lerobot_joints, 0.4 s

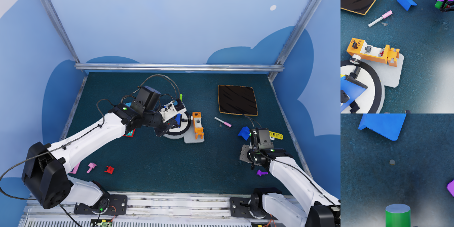R joints 7 57 22 -31 8 19, 215 -310 45, 42 -11 -90, -27 -96 -1, 20. L joints -37 82 64 -30 25 25, 267 18 207, 24 -70 -67, -95 -32 0, 9. Camera -123 27 847, 57 2 -82, 2 -100 0
{"right_j1.pos": 6.5, "right_j2.pos": 57.0, "right_j3.pos": 22.4, "right_j4.pos": -30.8, "right_j5.pos": 8.5, "right_j6.pos": 18.8, "right_grip.pos": 21, "left_j1.pos": -37.0, "left_j2.pos": 81.7, "left_j3.pos": 64.0, "left_j4.pos": -30.1, "left_j5.pos": 24.7, "left_j6.pos": 25.1, "left_grip.pos": 10}

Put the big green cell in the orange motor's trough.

{"right_j1.pos": 6.4, "right_j2.pos": 57.0, "right_j3.pos": 23.6, "right_j4.pos": -32.8, "right_j5.pos": 8.4, "right_j6.pos": 18.8, "right_grip.pos": 10, "left_j1.pos": -37.0, "left_j2.pos": 81.7, "left_j3.pos": 64.0, "left_j4.pos": -30.1, "left_j5.pos": 24.7, "left_j6.pos": 25.1, "left_grip.pos": 10}
